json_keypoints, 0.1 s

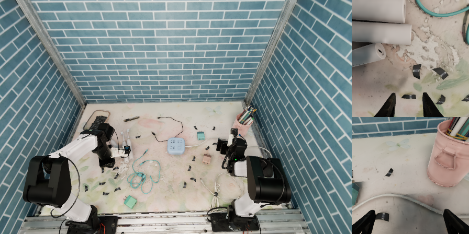R 377 -348 63, 88 -10 -46, -12 -99 -1, 92. L 269 272 54, 2 1 -100, -95 -33 -2, 37. Camera -133 -47 881, 65 -2 -76, -3 -100 0
{"right": {"points": [271.7, -336.0, 118.4, 383.9, -292.1, 63.1, 370.8, -403.7, 62.1]}, "left": {"points": [266.7, 270.8, 174.0, 241.8, 263.1, 53.5, 295.7, 281.6, 54.6]}}

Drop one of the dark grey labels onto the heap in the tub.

{"left": {"points": [264.6, 269.2, 171.7, 236.5, 260.5, 52.0, 289.6, 278.3, 51.3]}}
